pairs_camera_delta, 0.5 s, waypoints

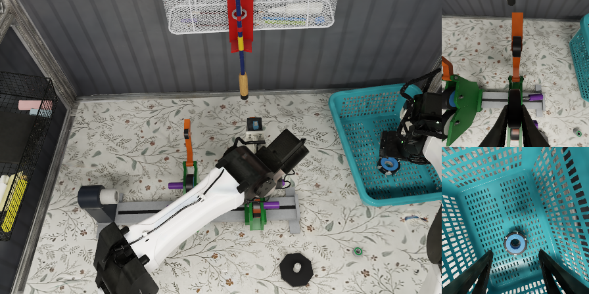R 466 9 942, 16 13 98, 97 14 -18, 72. L 78 52 821, 4 -5 100, 100 -4 -4, 18. Camera 924, -7 -53 -85

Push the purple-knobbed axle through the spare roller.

R: position x=-81 y=+6 z=-95 rotation rx=+5.5 ry=-10.0 rz=+18.5 grip=-11 | L: grip=-3
